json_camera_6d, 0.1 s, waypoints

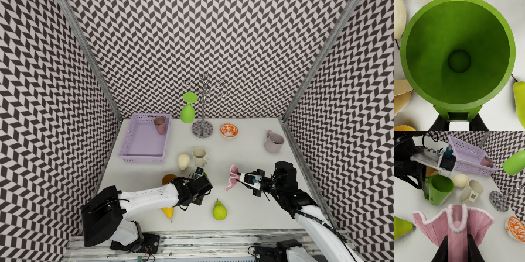R 184 200 724, -78 -8 62, 26 -94 21, 18. L -9 292 805, 15 27 95, 94 27 -22, 23. Camera 879, 1 -63 -77
{"right": {"position": [0.184, 0.200, 0.724], "rotation": [-0.565, -0.328, -0.757, 0.264, -0.941, 0.210], "gripper": 0.018}, "left": {"position": [-0.009, 0.292, 0.805], "rotation": [0.321, -0.923, 0.213, 0.936, 0.274, -0.221], "gripper": 0.023}}

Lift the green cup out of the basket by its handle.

{"right": {"position": [0.185, 0.199, 0.724], "rotation": [-0.566, -0.323, -0.758, 0.271, -0.942, 0.199], "gripper": 0.000}, "left": {"position": [-0.015, 0.294, 0.807], "rotation": [0.324, -0.919, 0.224, 0.938, 0.282, -0.201], "gripper": 0.000}}
